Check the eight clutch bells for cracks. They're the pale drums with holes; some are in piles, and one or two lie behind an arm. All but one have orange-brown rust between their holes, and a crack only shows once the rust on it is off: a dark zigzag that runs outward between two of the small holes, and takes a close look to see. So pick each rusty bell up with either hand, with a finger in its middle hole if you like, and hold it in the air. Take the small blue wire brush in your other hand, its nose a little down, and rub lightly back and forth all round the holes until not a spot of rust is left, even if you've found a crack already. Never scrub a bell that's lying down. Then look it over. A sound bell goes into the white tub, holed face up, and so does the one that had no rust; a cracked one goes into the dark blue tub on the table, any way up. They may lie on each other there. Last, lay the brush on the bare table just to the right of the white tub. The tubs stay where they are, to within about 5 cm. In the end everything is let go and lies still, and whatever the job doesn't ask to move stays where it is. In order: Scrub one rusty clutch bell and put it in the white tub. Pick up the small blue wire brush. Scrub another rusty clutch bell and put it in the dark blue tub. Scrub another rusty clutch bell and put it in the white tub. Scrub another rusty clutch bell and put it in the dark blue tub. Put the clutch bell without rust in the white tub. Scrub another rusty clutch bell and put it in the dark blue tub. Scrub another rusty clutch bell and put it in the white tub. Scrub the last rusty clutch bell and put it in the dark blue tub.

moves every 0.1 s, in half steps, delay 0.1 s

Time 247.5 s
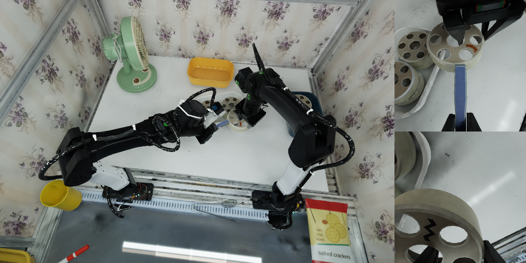C560 R554690366500600496569497427042 L526677354569562537546501411010

hold
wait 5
L528504495501504502491
L556504492500508503491
L576502502500508503491
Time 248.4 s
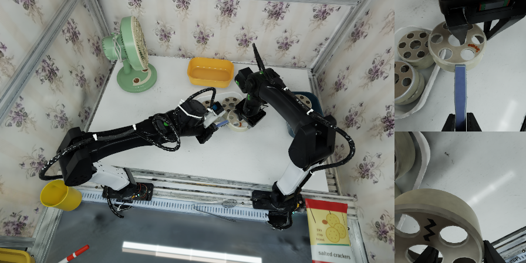C560 R554689366500600495569496427042 L527678354568564536546501411010

L584486514502508499491
L563484519502504496491
L542490517500500497491
L526512509500500503491
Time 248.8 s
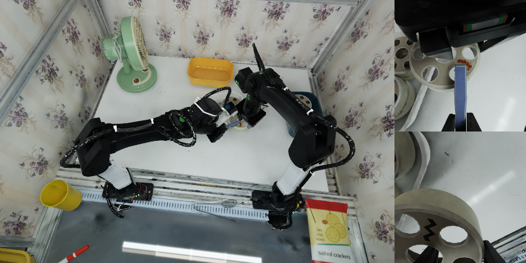C560 R554689366500600495569496427042 L536680356568566533543501410010

L524528505497500507491
L517530493497502507491
R496498501 L512532482497504507491
R492496499 L505530472497506507491
